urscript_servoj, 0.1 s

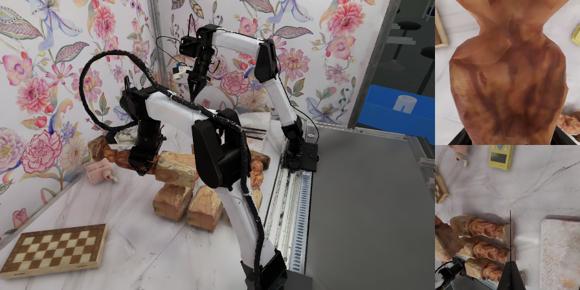R joints -3 121 131 -92 -29 5, 422 -248 233, 15 47 -87, -8 -87 -49, 2. L joints -26 119 116 -71 -5 -39, 422 116 175, 30 -3 -95, 22 -97 10, 74. Camera 11 595 675, 28 -75 -59, -94 -34 -1
servoj([-0.0589, 2.1092, 2.2827, -1.5996, -0.5073, 0.0926]) # right
rq_move(251) # right
servoj([-0.4539, 2.0764, 2.0296, -1.2402, -0.0929, -0.6780]) # left
rq_move(58) # left

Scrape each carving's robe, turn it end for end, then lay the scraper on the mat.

rq_move(255) # right
servoj([-0.4622, 2.0910, 2.0861, -1.3514, -0.0797, -0.4075]) # left
rq_move(168) # left
